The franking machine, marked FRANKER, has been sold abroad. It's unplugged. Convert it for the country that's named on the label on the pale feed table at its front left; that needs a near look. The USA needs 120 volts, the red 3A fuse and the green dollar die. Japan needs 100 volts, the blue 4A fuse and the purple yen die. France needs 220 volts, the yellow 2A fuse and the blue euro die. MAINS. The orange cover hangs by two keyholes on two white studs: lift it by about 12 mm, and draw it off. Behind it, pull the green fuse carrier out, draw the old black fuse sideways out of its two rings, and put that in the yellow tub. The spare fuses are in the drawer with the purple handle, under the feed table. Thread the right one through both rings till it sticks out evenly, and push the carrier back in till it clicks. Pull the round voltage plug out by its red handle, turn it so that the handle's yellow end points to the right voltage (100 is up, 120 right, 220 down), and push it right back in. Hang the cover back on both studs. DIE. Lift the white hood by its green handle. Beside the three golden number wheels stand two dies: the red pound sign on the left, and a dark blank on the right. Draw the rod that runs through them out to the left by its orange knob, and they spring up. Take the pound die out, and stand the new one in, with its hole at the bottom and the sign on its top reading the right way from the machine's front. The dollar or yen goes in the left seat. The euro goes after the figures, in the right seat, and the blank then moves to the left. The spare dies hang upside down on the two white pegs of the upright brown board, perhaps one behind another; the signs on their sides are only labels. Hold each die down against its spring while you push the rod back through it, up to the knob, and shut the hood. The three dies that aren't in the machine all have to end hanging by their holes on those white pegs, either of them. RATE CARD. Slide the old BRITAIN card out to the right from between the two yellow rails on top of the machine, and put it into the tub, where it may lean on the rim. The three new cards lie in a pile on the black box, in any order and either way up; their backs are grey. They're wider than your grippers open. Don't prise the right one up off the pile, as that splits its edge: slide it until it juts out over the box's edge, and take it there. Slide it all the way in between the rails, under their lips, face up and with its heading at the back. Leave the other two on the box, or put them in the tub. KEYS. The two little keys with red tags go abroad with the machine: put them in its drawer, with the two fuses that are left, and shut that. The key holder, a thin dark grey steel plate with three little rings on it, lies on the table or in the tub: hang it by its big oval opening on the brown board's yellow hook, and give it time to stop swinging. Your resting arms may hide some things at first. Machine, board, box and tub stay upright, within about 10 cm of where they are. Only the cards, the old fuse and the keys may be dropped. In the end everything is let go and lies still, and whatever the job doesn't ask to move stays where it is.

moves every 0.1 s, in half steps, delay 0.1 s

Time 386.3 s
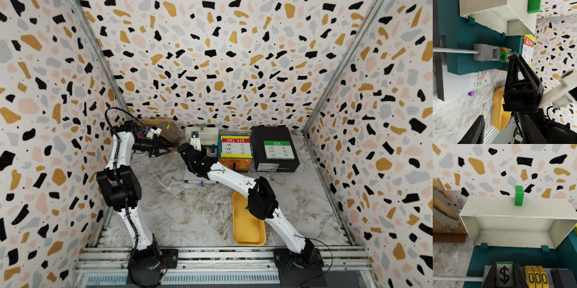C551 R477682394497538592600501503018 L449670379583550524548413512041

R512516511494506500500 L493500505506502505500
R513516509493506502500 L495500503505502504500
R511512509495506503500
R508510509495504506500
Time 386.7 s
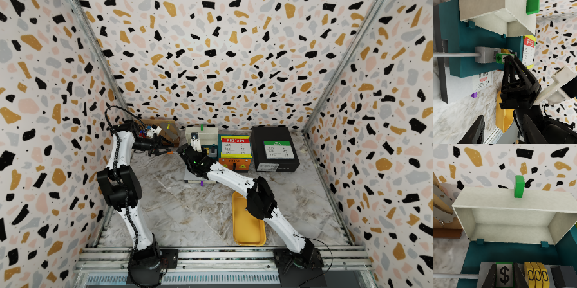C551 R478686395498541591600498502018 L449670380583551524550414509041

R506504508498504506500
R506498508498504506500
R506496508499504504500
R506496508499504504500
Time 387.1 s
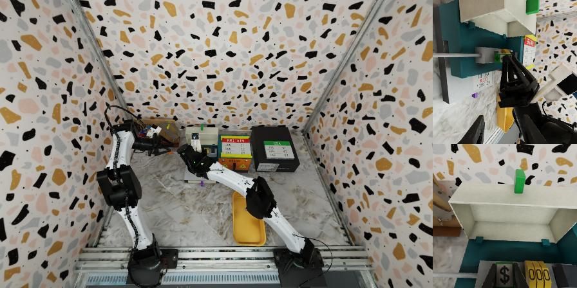C551 R478687395498543590600499502018 L448670380583551524551414508041

R508494507499504504500
R508494507500504506500
R508494507500504506500
R505496504
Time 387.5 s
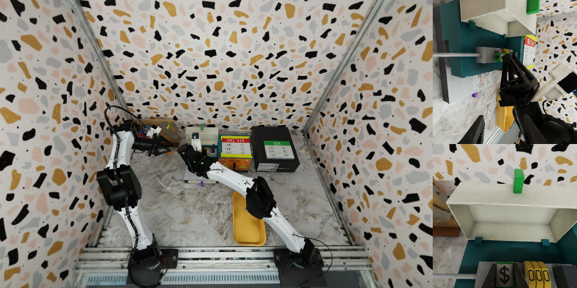C551 R478687395499543590600500501018 L448670380583551524551414508041

R502496501
R500496500
hold
hold
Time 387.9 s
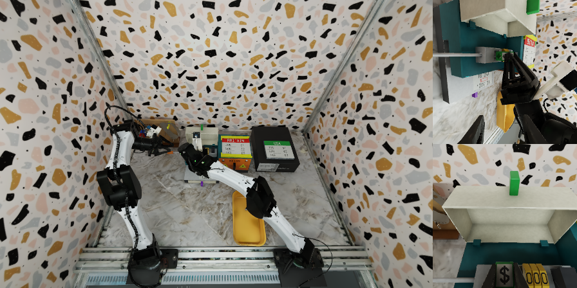C551 R479687396499543590600501500018 L448670380583551524551414508041

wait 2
R500500500
R502502501502502504500
R504504501502502507500
R504504501502502507500
R504504501
R504496501
R504496501
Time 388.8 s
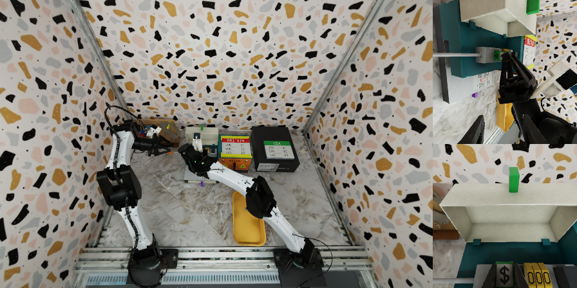C551 R479688396499543590600503500018 L448670380583551524551414509041

R504500501
R506504500
R506506500
R507512498
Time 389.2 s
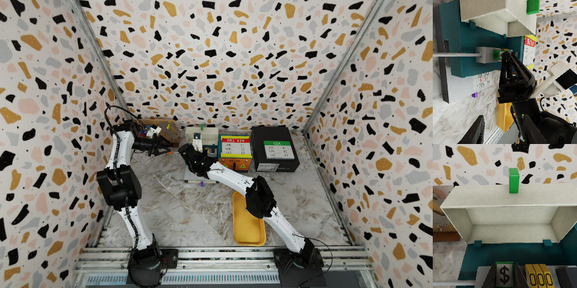C551 R479688396499541591600505499018 L448670380583551524551414509041

R507516495498500496500
R507522495498500493500
R507528495498500493500
R507532495498500490500
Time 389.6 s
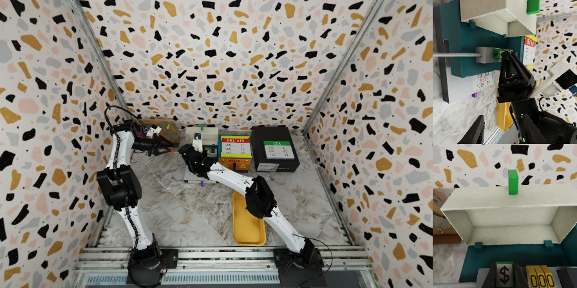C551 R478688397499539592600506498018 L448670380583551524551414509041

R507532495498498490500
R507532495495498490500
R507532495494496489500
R507532495492496488500
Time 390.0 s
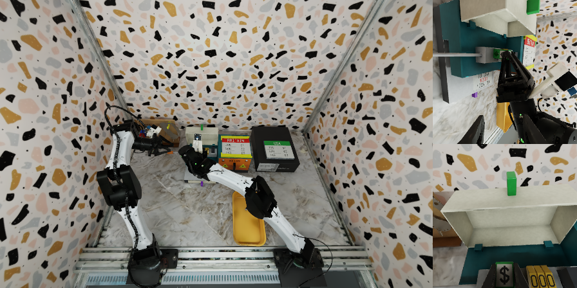C551 R478688397499537593600508498018 L448670380583551524551414509041

R507532495492496488500
R507534495491496489500
R505532494491496489500
R505532494491498489500
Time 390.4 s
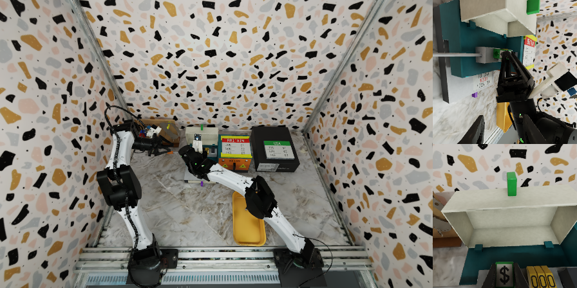C551 R478688397499536593600508498018 L448670380583551524551414509041

R505532494491498489500
R507530495491498489500
R507530495491498489500
R507528495492498491500
R507526495492500491500
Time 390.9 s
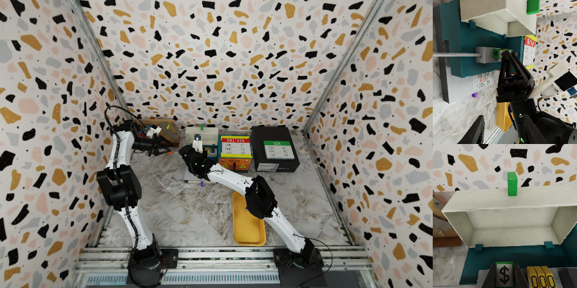C551 R478688397499537593600508499018 L448670380583551524551414509041

R507526495494500489500
R507526495495500490500
R505526494494500492500
R505528494494500492500
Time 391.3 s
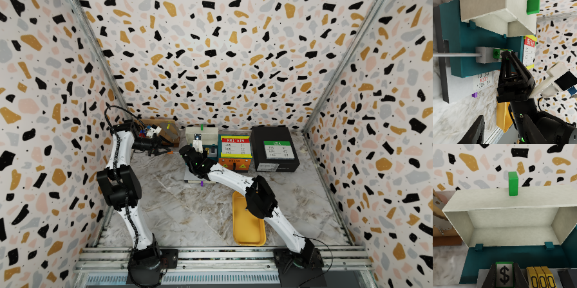C551 R478688397498537593600507499018 L448670380583551524551414509041

R505528494494500492500
R507526495494502492500
R505526494494502492500
R505526494494502492500
R504522495494500492500
R507516495494500492500
R507504495491500492500
R507494495490500494500
R507484495490502494500
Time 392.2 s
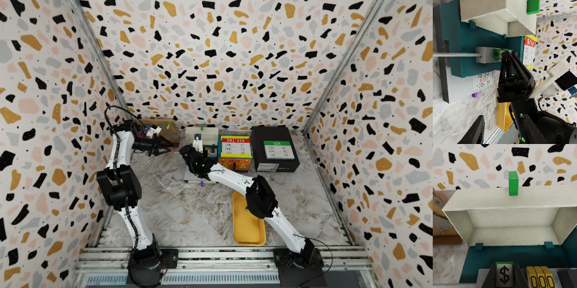C551 R479688397498539592600506500018 L448670380583551524551414509041

R504474498493502499500
R499470504500504506500
R497468503505506507500
R499470502508506507500
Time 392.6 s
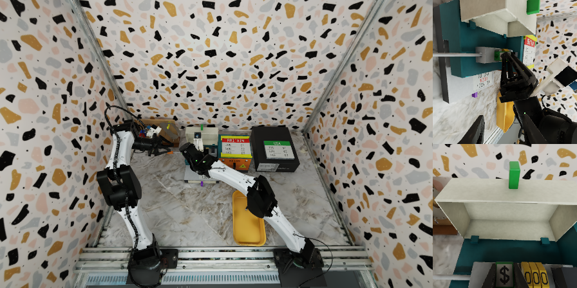C551 R480689396497546589600501502018 L448670380583551524551414509041

R499470502510508506500
R499476502510508506500
R499482502510508506500
R499482502510508506500
R499482502510508506500
R499482502510508506500
R499482502510506506500
R499482502510506506500
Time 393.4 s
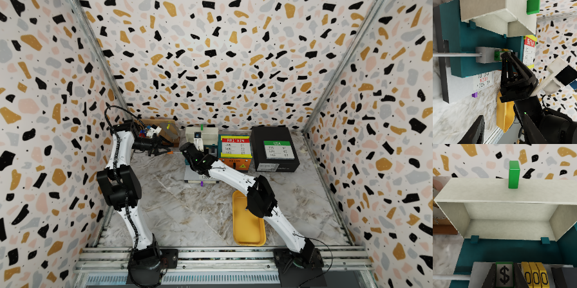C551 R480689396497547588600502502018 L448670380583551524551414509041

R500480503509506505500
R500476503507506504500
R502476504507506504500
R502476504507504504500
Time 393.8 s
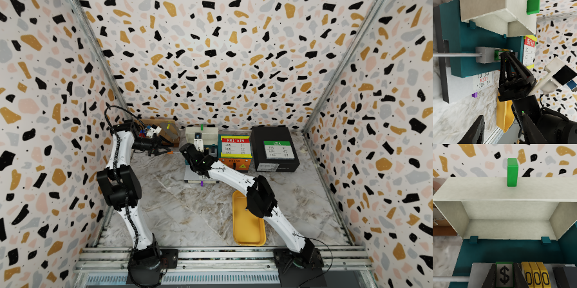C551 R480690396498546589600503501018 L448670380583551524551414509041

R502476504506504502500
R502478504506504502500
R502478504506504502500
R500482506506502502500
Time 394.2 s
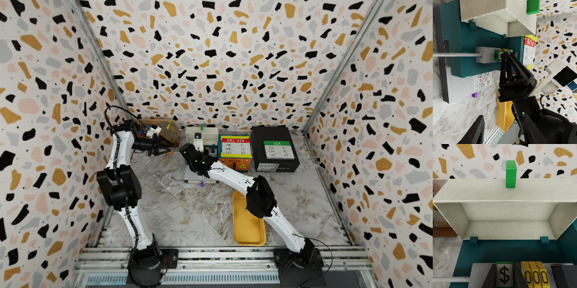C551 R480689396500545589600503499018 L448670380583551524551414509041

R496486505
R496492505
R493492505
R489496504500494506500
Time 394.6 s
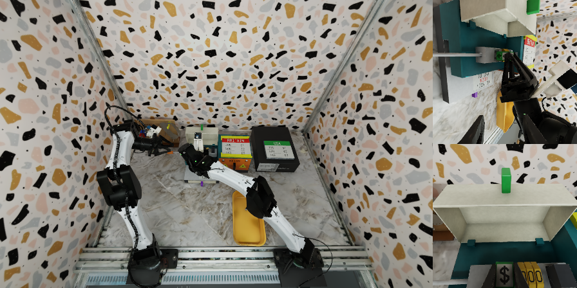C551 R481687396502543590600501497018 L448670380583551524551414509041

R489496504499494507500
R489496504499494507500
R490496502499494507500
R493496502499496504500
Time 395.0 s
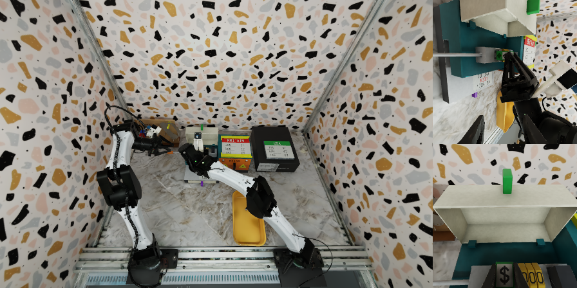C551 R480687396501543590600502498018 L448670380583551524551414509041

R494498500
hold
hold
hold
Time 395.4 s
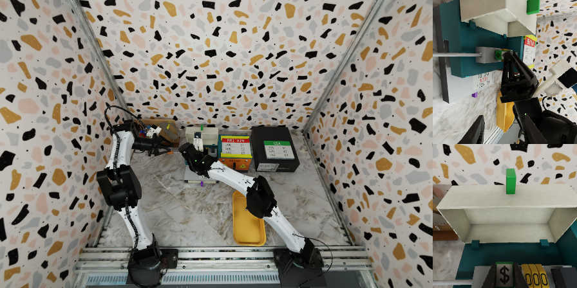C551 R480687396499543590600504499018 L448670380583551524551414509041

hold
hold
hold
hold
hold
